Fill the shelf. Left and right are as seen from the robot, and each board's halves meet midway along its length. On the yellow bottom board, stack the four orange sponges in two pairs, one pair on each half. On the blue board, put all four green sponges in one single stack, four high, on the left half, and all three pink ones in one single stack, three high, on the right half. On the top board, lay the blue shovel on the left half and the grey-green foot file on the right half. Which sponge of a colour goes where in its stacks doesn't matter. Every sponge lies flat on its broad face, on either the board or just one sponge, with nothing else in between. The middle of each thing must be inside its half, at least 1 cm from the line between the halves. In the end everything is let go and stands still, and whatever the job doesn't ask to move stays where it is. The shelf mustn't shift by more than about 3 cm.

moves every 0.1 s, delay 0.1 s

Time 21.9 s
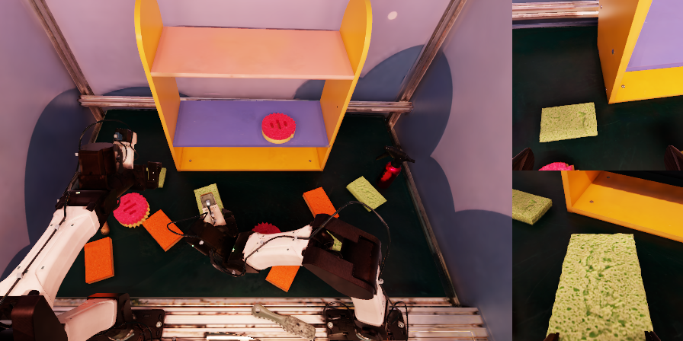C556 R475697345475551582594493533057 L428669366510559580599497489097

R509455519500504501490 L464517467493486500500
R511448524501504502490 L461516464493484500500
R512446523501504502490 L463518462492484500500
R513449521501503502490 L467519462492485500500
R513452522501503502490 L469520461492484500500
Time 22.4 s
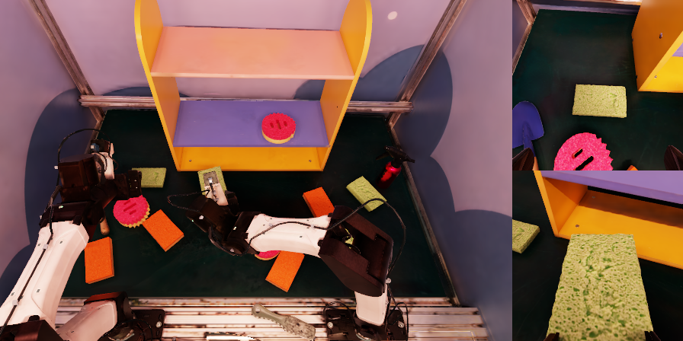C556 R478685354479552583596494528057 L414670357495562578600498508097

R514454524502502503490 L471521461492484500500
R514453526502502503490 L473521460492484500500
R512455530504502506490 L475520462492485499500
R509456533505502508490 L478519464493486499500
R507459533506501509490 L481518467494488499500
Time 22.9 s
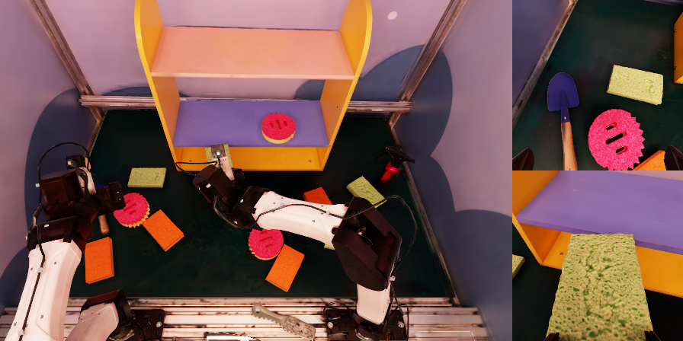C556 R483675367482551584597496523057 L403673346479565573596499528097

R503466523506500508490 L489517475494492499500
R501478520505500507490 L491515480496494499500
R499489517504500505490 L493513483497495499500
R500493519504500504490 L492511484498494500500
R501495519504501504490 L495510486498496500500
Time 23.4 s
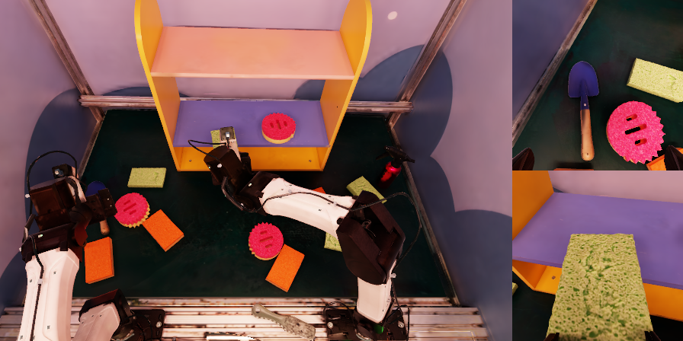C556 R486670376482547586598500520057 L398674340472566570593500537097

R501495514503501503490 L497510488498497499500
R499494509503501503490 L498512489497497499500
R498493507503500502490 L500512490497498499500
R499494507502500502490 L501512491497499499500
R500494507 L501512491497499499500
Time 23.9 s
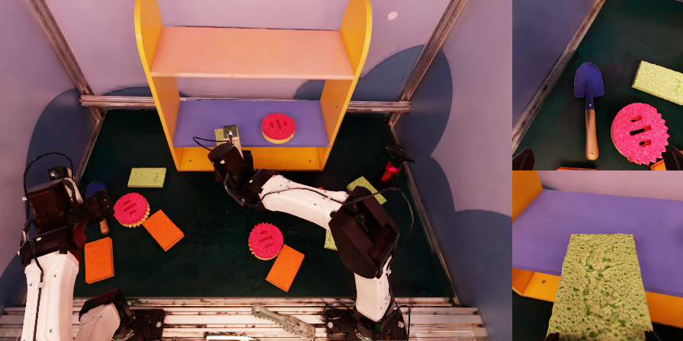C556 R487673381483547586598500519057 L396673339470565570592500539097

R501495507502501502490 L501512491497499499500
R500494506 L501510492497499499500
R498493504502501502490 L500506495
R498491503503500502490 L499503497
R498489502503500502490 L499502499
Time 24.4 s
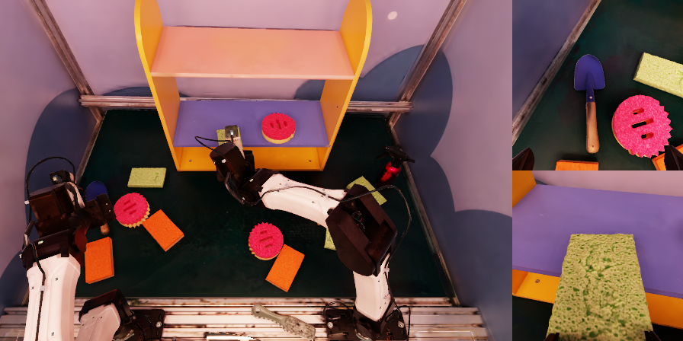C556 R488675382485548586598499518057 L397676337470567568592500540097

R498488502503500502490 L500501499
R498488502503501503490
R498489502502501503490
R499490502502501502490
R499491501
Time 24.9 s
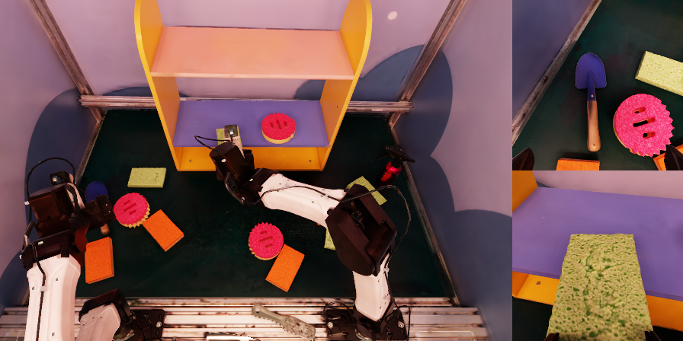C556 R488674382484547587598499519057 L397676337470567568592500540097

R500495500
R501496500
R501497500
R501497500
R501497499
R501498499
hold
